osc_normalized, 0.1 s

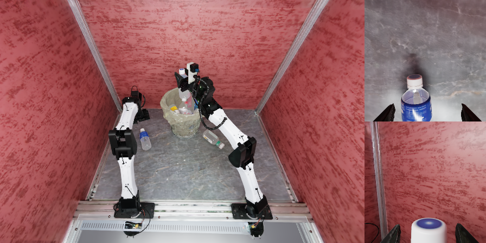R 547 72 477, 78 56 27, 58 -81 1, 55. L 506 334 132, 27 3 -96, 33 -94 6, 65. Camera -126 68 903, 63 -1 -77, 1 -100 1

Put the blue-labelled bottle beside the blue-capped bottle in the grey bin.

[0.001, 0.010, -0.003, 0.007, -0.005, 0.008, 0.68, 0.000, 0.005, -0.009, 0.004, 0.009, 0.002, -0.42]
